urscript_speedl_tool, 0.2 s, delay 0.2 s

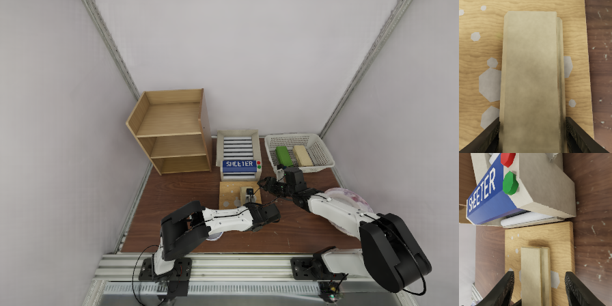R 160 698 371, -58 64 50, 72 69 -4, 52. L 83 763 267, -1 85 53, 100 1 0, 70. Camera 795, -1 77 64, 100 1 0

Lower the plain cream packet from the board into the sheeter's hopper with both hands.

speedl(in_tool([0.000, 0.000, 0.000, 0.00, 0.00, 0.00]), a=5) # right
rq_move(109) # right
speedl(in_tool([0.011, -0.011, -0.018, -0.42, -0.01, -0.25]), a=5) # left
rq_move(76) # left
